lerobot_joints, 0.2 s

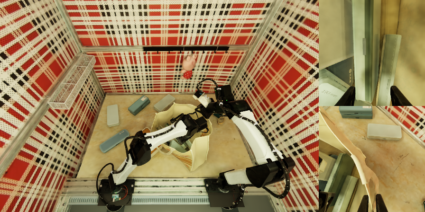R joints 13 82 89 -57 -20 -30, 344 -164 293, 50 48 -72, 74 -66 8, 9. L joints -64 128 125 -80 -15 -99, 243 -81 138, 27 3 -96, 57 -81 13, 44. Camera -118 57 886, 63 0 -77, 0 -100 -1
{"right_j1.pos": 13.2, "right_j2.pos": 81.6, "right_j3.pos": 88.5, "right_j4.pos": -57.1, "right_j5.pos": -20.4, "right_j6.pos": -29.9, "right_grip.pos": 10, "left_j1.pos": -63.8, "left_j2.pos": 127.9, "left_j3.pos": 124.6, "left_j4.pos": -80.5, "left_j5.pos": -15.4, "left_j6.pos": -99.3, "left_grip.pos": 49}

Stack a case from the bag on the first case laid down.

{"right_j1.pos": 13.2, "right_j2.pos": 81.6, "right_j3.pos": 88.5, "right_j4.pos": -57.1, "right_j5.pos": -20.4, "right_j6.pos": -29.9, "right_grip.pos": 0, "left_j1.pos": -63.8, "left_j2.pos": 128.4, "left_j3.pos": 124.7, "left_j4.pos": -83.0, "left_j5.pos": -15.2, "left_j6.pos": -99.7, "left_grip.pos": 48}
